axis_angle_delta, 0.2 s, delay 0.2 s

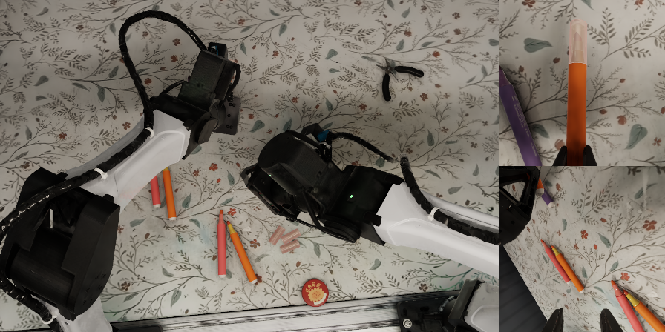R 249 26 126, 38 51 -77, -51 -58 -63, 27. L 414 74 60, 47 -18 -86, -28 -96 5, 14. Camera 50 46 849, 30 -2 -96, -9 -100 -1

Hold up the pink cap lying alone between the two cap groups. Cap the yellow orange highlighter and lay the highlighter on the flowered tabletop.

right position: -7.0 -3.4 -7.1; rotation: -0.68 0.73 0.04 40.3; gripper: 2.4
left position: 1.5 1.0 -3.8; rotation: 0.33 -0.20 0.92 8.4; gripper: 0.0
